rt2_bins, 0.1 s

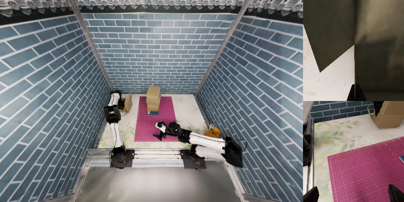R 157 17 164, 29 86 -42, 95 -31 0, 93. L 435 391 69, -6 0 -100, 99 -16 -6, 2. Camera -123 62 884, 64 -1 -76, 0 -100 1

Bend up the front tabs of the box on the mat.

0 128 128 128 128 128 128 0 128 128 128 126 129 93 253
